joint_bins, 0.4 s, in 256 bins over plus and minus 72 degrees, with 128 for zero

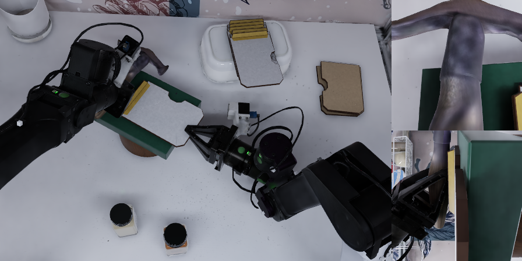R joints 28 115 34 79 -32 88, 346 -12 125, 47 88 -2, -1 -1 -100, 5. L joints -21 98 70 -16 -4 14, 446 143 146, 68 -19 -71, -47 -86 -22, 31. Camera -12 4 833, 45 -3 -89, 1 -100 4

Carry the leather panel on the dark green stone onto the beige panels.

128 128 128 128 128 128 0 122 128 128 128 128 128 2
